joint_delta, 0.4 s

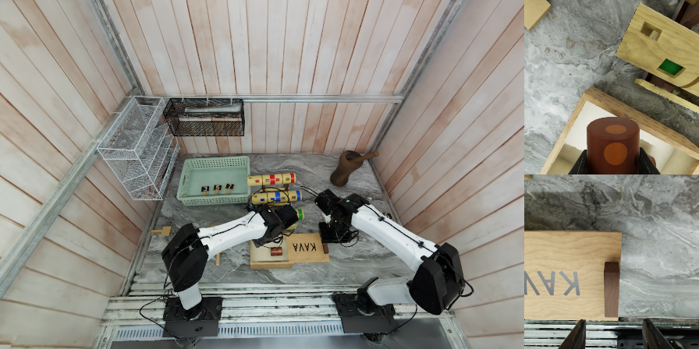R joints 30 80 62 -72 1 30, 194 -194 125, -1 0 -100, 1 -100 0, 44. L joints -57 100 77 -63 -19 -87, 228 58 111, 31 13 -94, 50 -87 4, 34. Camera -118 62 904, 63 -1 -77, -2 -100 0

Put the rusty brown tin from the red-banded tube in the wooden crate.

R500500500500500500501 L465559546422504307488
